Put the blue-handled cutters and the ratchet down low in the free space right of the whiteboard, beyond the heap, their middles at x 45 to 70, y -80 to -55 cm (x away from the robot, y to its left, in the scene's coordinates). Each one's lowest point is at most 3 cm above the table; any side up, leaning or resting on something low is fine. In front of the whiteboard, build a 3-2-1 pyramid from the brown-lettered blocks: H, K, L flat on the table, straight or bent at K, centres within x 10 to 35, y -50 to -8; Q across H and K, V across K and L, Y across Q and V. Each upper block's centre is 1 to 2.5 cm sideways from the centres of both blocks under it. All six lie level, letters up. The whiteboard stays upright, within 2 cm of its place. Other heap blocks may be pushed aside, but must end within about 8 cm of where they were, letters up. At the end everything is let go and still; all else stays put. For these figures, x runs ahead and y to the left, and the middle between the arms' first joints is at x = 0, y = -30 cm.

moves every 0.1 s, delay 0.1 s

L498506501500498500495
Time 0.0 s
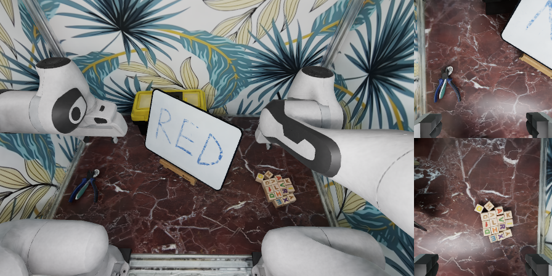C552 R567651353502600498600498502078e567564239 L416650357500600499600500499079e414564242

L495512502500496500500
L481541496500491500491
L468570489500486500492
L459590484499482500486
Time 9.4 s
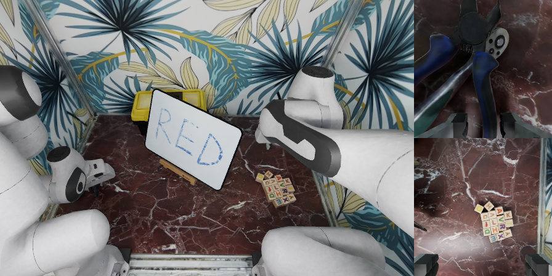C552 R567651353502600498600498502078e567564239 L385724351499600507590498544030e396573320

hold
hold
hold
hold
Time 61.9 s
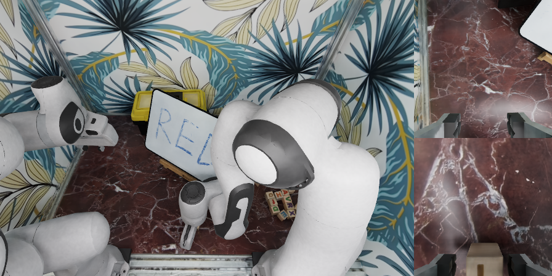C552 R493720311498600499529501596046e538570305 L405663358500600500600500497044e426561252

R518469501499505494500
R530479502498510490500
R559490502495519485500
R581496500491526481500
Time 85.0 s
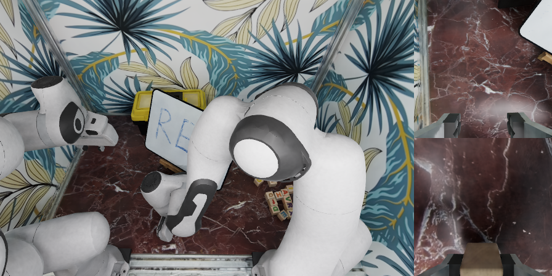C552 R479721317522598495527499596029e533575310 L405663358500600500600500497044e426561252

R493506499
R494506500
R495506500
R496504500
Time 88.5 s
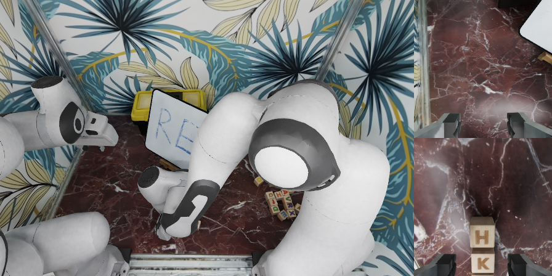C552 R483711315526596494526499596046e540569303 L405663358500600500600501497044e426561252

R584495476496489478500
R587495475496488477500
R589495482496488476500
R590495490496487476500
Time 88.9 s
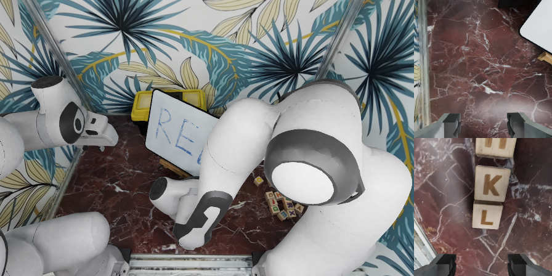C552 R505712308546588493518498598046e543565298 L405663358500600500600501497044e426561252

R590495505496486482500
R589496518497485489500
R583494532497484501500
R577493540498484510500
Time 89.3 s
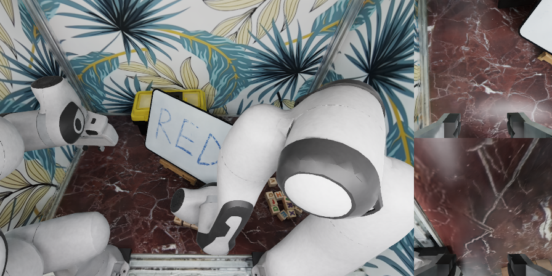C552 R532711307563578497505500600046e547563293 L405663358500600500600501497044e426561252

R567494554498485516500
R560496563499485517500
R550502569498487516500
R541508570497488515500
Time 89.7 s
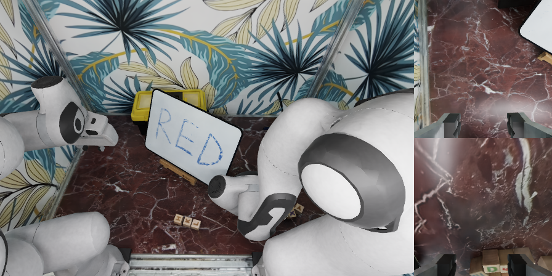C552 R553710322552585505491500600046e557559288 L405663358500600500600501497044e426561252

R530505555497491512500
R522502541497492509500
R511503524497494506500
R503503514497495504500
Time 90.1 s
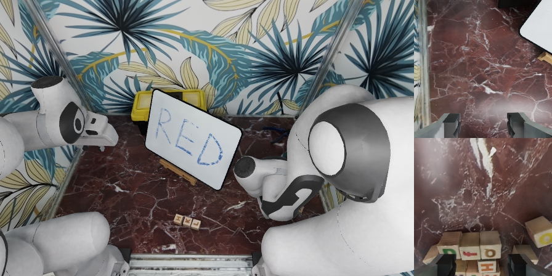C552 R564709337542590508484498599046e564560291 L405663358500600500600501497044e426561252

R499504508498496502500
R498505507498497502500
R499505507498497502500
R499505507498497502500
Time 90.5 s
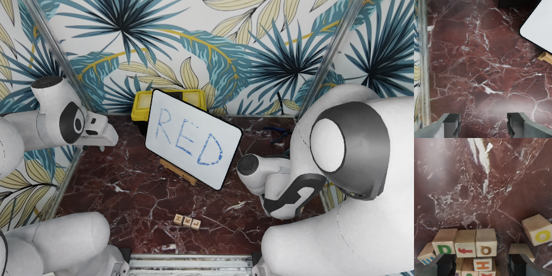C552 R565709338541591508482499598046e565560291 L405663358500600500600501497044e426561252

R499505506
R500504505
R500503503
R500502501
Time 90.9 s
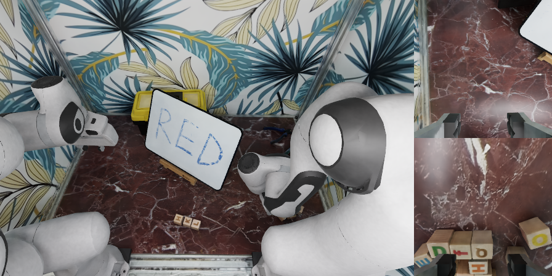C552 R564710339540591508480500598046e566560293 L405663358500600500600501497044e426561252

hold
hold
hold
hold
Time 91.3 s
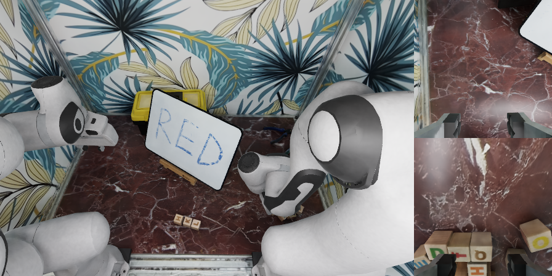C552 R564711339539592507480501598046e566561295 L405663358500600500600501497044e426561252

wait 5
R500507500
R500516500
R499537500
R497556501
R500549501498503500500
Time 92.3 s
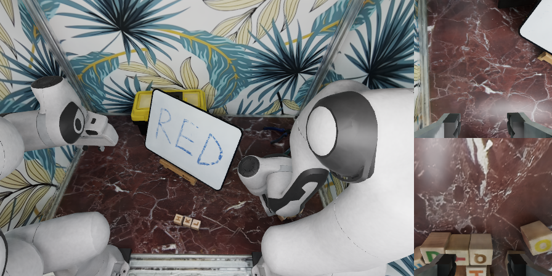C552 R565714339540591511477498597046e566562299 L405663358500600500600501497044e426561252

R504536501497503500500
R513519503498503499500
R522506505
R523500507
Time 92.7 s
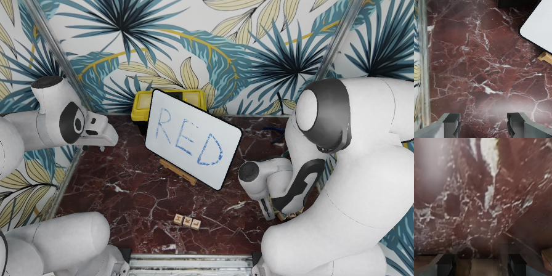C552 R566723338538592508478501598046e569568313 L405663358500600500600501497044e426561252

R521499508
R513499507
R506499506
R501500504
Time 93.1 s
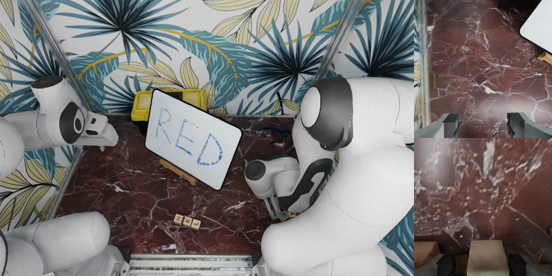C552 R572723340540591507481500598046e571568313 L405663358500600500600501497044e426561252

R500500503
R500500503
R500500503
R500500503
R500500502
hold
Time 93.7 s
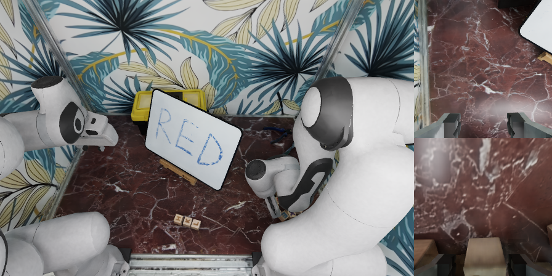C552 R573722340540591508480500598046e571568313 L405663358500600500600501497044e426561252

hold
hold
hold
R500500500500500500460
R500500500500500500460
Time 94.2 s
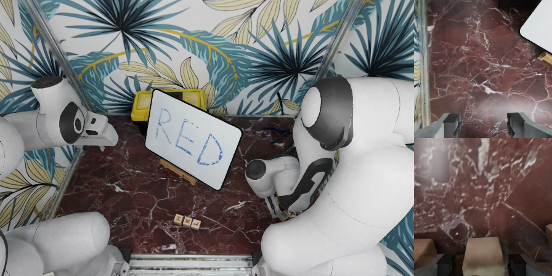C552 R572722341540591508480500598038e571568313 L405663358500600500600501497044e426561252

R500500500500500500469
R500500500500500500471
R500500500500500500471
R500500500500500500471
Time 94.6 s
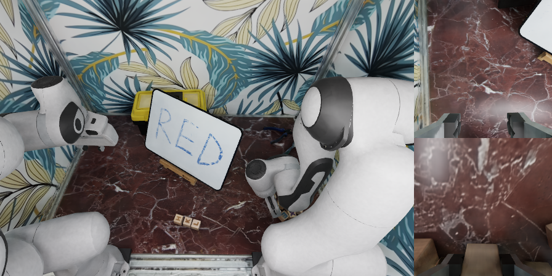C552 R573722341540591508480500598029e571568312 L405663358500600500600501497044e426561252

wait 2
R500500499
R500499499
R500486497
R501473494
R500454492
R499439490
R500444488503501497490
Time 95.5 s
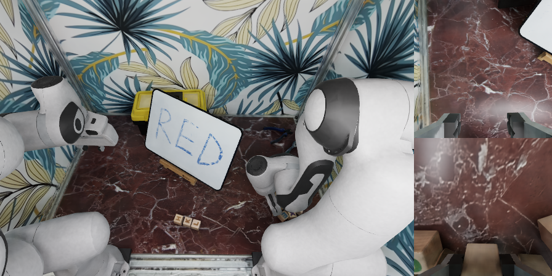C552 R572718341539592506480502598029e570565306 L405663358500600500600501497044e426561252

R500456486504501494490
R489469470504503485490
R480478456503506476490
R467486439503509466490
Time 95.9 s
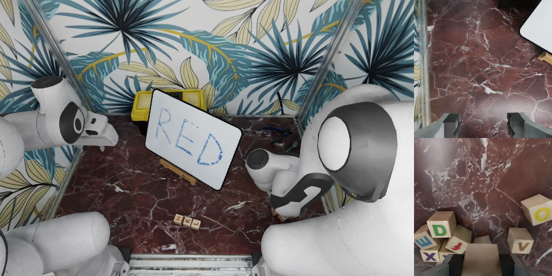C552 R571706339544590507482502598029e566559288 L405663358500600500600501497044e426561252

R460490427505511460490
R451494429507512457490
R444499435507512455490
R434498453506514466490
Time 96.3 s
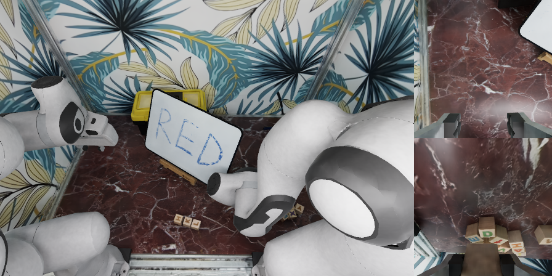C552 R559702320574567504492503600029e555559285 L405663358500600500600501497044e426561252

R425498465504516476490
R419501474502517496490
R416500480502517511490
R416501488504515520490
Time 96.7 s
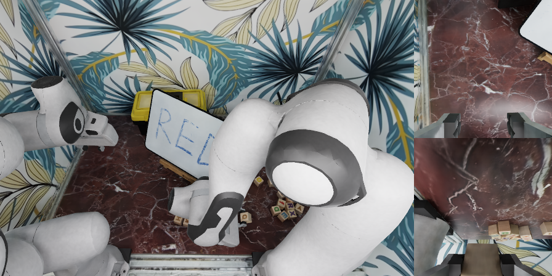C552 R536702311584555497504500600029e543565297 L405663358500600500600501497044e426561252

R417500493505513524490
R418502498506512525490
R418503500506512526490
R418503502505512524490
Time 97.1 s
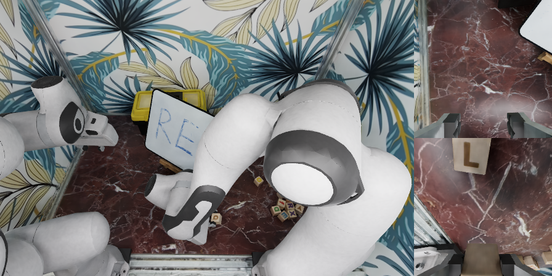C552 R510704312565576491515499599029e542566298 L405663358500600500600501497044e426561252

R418504501504512523490
R436510499502510517490
R454517496501509513490
R473528491499507506490
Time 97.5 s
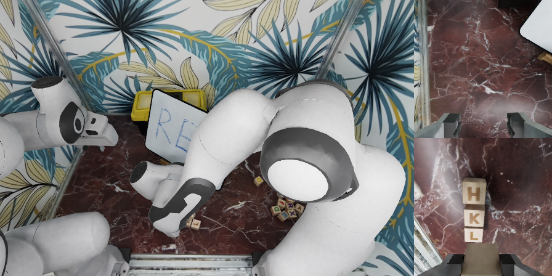C552 R488704316543590491523499597029e540567300 L405663358500600500600501497044e426561252

R484536490499505502490
R492531493499504499490
R496523496499503498490
R497513496500503498490
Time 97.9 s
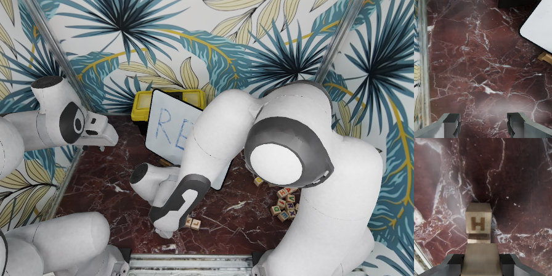C552 R483711316537592489526501597029e537571307 L405663358500600500600501497044e426561252

R497506496501502498490
R497503494502502498490
R498502493502502498490
R499502493502502498490
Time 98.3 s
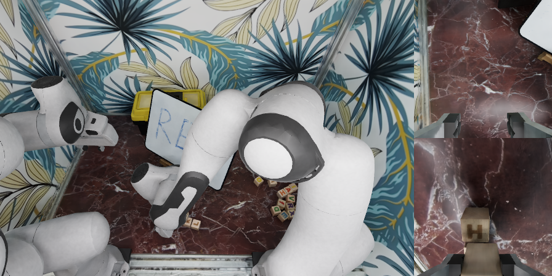C552 R482713317537592488527502596029e536573309 L405663358500600500600501497044e426561252

R499502493501501498490
R499502494
R500502496
R501501498
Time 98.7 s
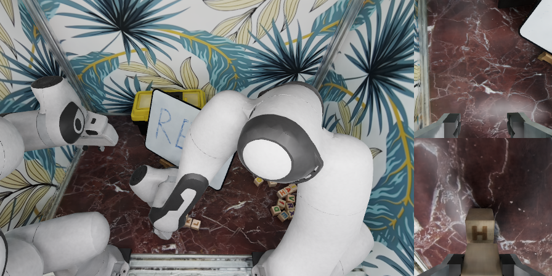C552 R482714315538592489528501596029e535573309 L405663358500600500600501497044e426561252

hold
hold
R501499501
hold
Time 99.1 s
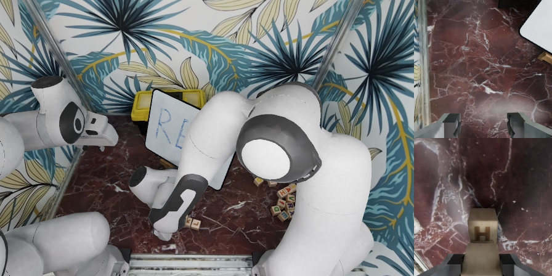C552 R482714315538592488528500596029e535574309 L405663358500600500600501497044e426561252

hold
hold
hold
R500499500500500500518
R500499500500500500518
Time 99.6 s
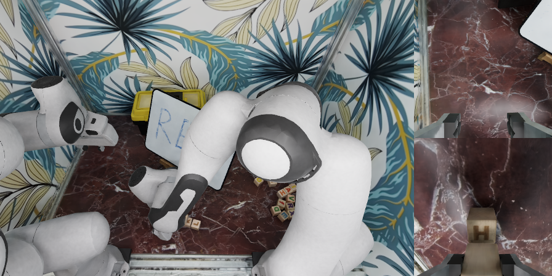C552 R482714315539591488528500596029e535574309 L405663358500600500600501497044e426561252

R500499500500500500518
hold
R500500500
hold
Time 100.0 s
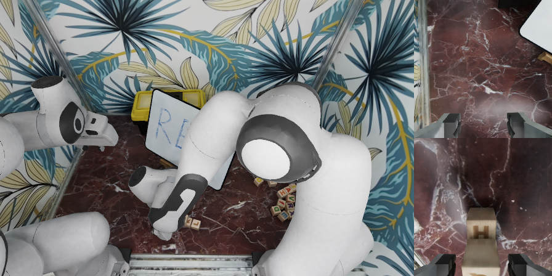C552 R482714315539591488528500596046e535574309 L405663358500600500600501497044e426561252

R501488500
R503476501
R503468500
R504463499
R520470496499497497500
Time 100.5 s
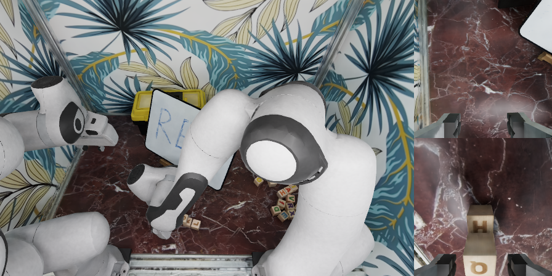C552 R482710316540591488529500596046e537572307 L405663358500600500600501497044e426561252

R537479492499495494500
R565488485498492491500
R586492479497491489500
R598494477497490487500
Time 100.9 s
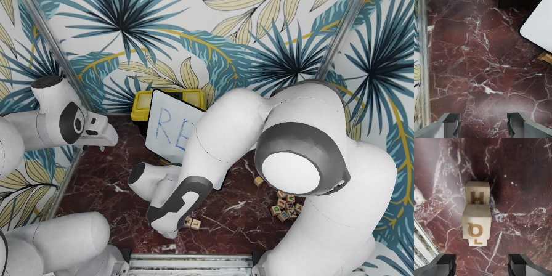C552 R491705314547588490524499597046e540568301 L405663358500600500600501497044e426561252

R601494478497489487500
R601496487498488487500
R600499496498488486500
R599500512499487492500
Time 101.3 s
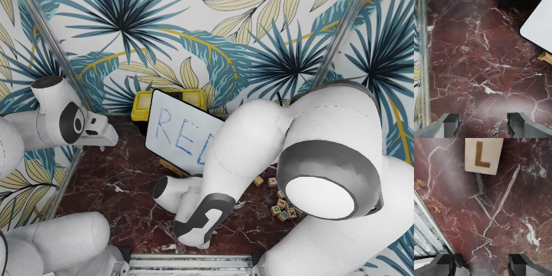C552 R518706308561579492514500599046e546563293 L405663358500600500600501497044e426561252

R596501523499488499500
R587501536498489507500
R579501544499490513500
R566505555499490515500
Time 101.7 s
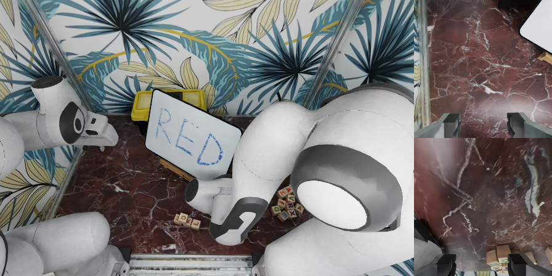C552 R544707316565576499502500600046e552561289 L405663358500600500600501497044e426561252

R555510562498491516500
R550514568497491516500
R548517571496491516500
R544518570496492515500
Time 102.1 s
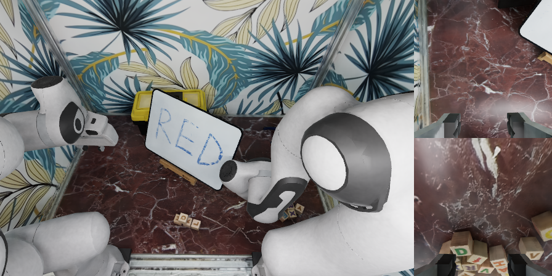C552 R563708336555584506492498600046e562560292 L405663358500600500600501497044e426561252

R540518568495493514500
R530510549495494512500
R522502533496494510500
R509499516497495508500
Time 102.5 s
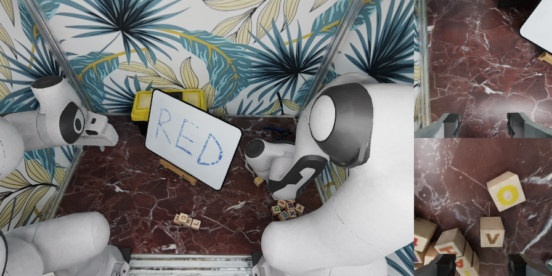C552 R578710355546589507487499599046e570563302 L405663358500600500600501497044e426561252

R500498505498496506500
R495499500499497505500
R494500498499498504500
R494500497499499504500
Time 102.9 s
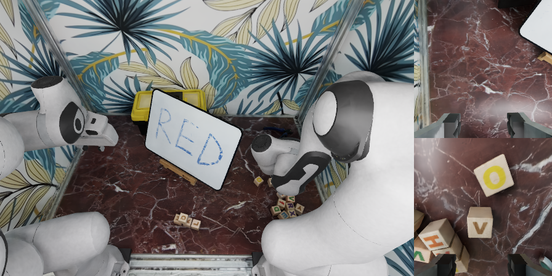C552 R580710358543590507484500599046e572564304 L405663358500600500600501497044e426561252

R494500497499499504500
R495500497499499504500
R497500496
R499500496
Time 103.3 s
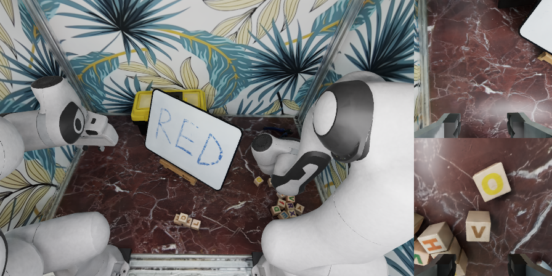C552 R579710358541591507483500598046e572564304 L405663358500600500600501497044e426561252

R500500497
R501499498
hold
hold
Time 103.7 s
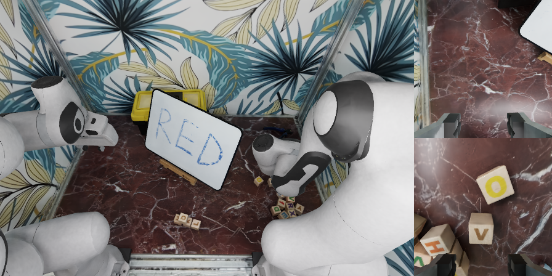C552 R579711357540592507483500598046e572564304 L405663358500600500600501497044e426561252

hold
hold
hold
hold
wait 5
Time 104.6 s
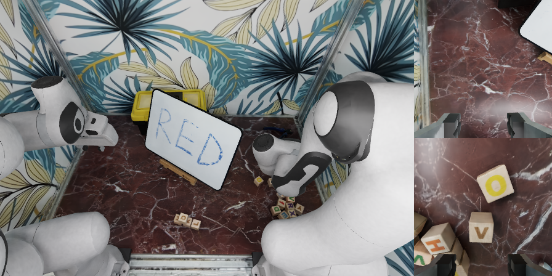C552 R579710357540592507483500598046e572564304 L405663358500600500600501497044e426561252

hold
R500516503500501500500
R500532506
R500545506500503500500
R500555507500504500500
R498543505500504500500
R497526502
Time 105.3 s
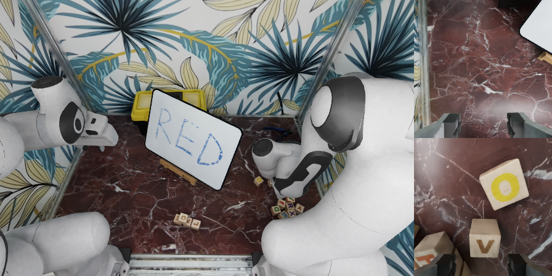C552 R580717356540591506484501599046e574567310 L405663358500600500600501497044e426561252

R497514503
R497507505
R497505506
R497505506
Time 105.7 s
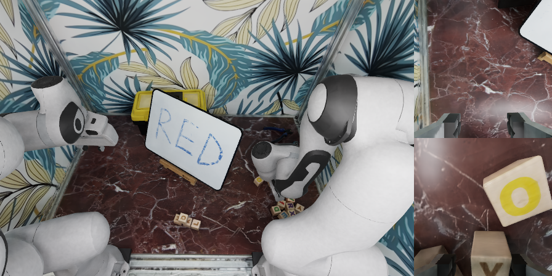C552 R580721355539592504486502599046e576570315 L405663358500600500600501497044e426561252

R498505506
R498505506
R498505506
R499505504
R500505503
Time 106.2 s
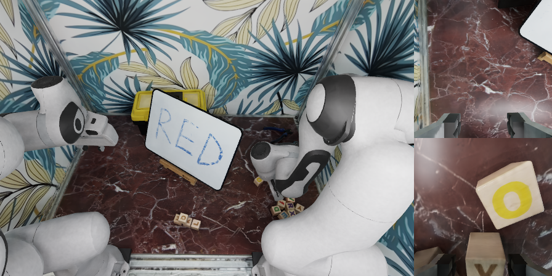C552 R579721357540592506485500599046e575570316 L405663358500600500600501497044e426561252

R501504501
R502503500
hold
hold
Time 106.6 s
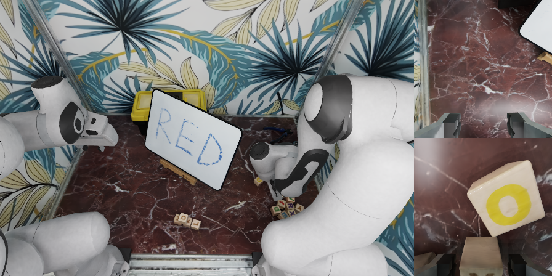C552 R579723357540591506486500599046e575571317 L405663358500600500600501497044e426561252

hold
R500498500
R500498500
R500498500
R500498500
R500498500
R500498500
R500498500
R500498500500500500460
R500498500500500500460
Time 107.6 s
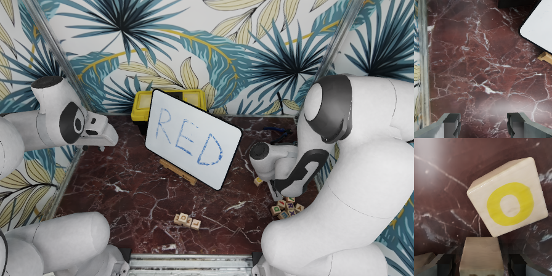C552 R579723357540591505486500599039e575572318 L405663358500600500600501497044e426561252

R500498500500500500469
R500498500500500500471
R500498500500500500471
R500498499500500500471
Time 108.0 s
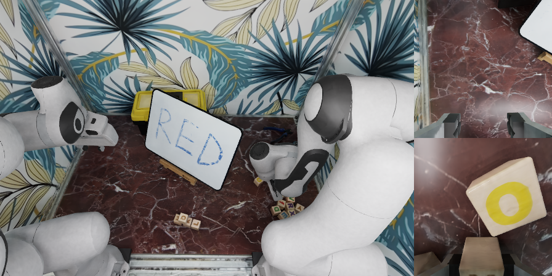C552 R579723357540591506486500599029e575571317 L405663358500600500600501497044e426561252

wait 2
R499501499
R499502499
R499493498
R499484497
R499462493
R498441490
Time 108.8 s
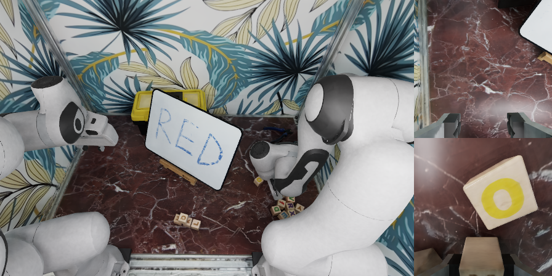C552 R579721358540591505487500599029e575570315 L405663358500600500600501497044e426561252

R496449491
R497463492501500498490
R485478472501502495490
R471489454499504493490
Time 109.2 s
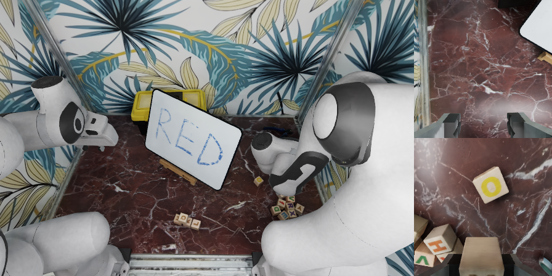C552 R578708357541591506488499599029e570563301 L405663358500600500600501497044e426561252

R458494437499506491490
R451494429501507489490
R451494427502508488490
R453494427503509488490
